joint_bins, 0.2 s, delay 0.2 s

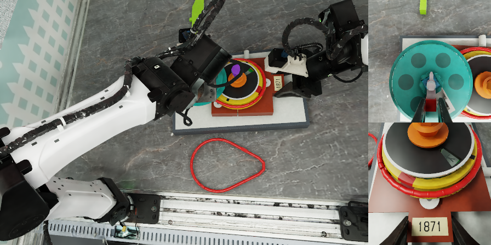R joints 17 109 62 -28 -44 -68, 319 -85 50, -2 71 -71, 100 2 -1, 50. L joints -45 88 62 -43 -21 -43, 286 111 128, 51 3 -86, 5 -100 0, 12. Camera -1 3 712, 31 21 -93, 7 -98 -20

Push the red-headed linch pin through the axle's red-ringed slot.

128 128 128 128 128 128 25 128 127 127 129 129 129 0
